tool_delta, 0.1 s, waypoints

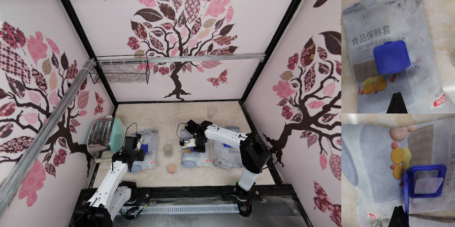R 147 827 384, 0 100 1, 7 -1 100, 0. L -216 813 358, 6 87 49, 99 0 -13, 0. Camera 914, -2 77 64, 100 3 0

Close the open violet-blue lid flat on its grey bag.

R505542509501498497500 L500500500500501500500
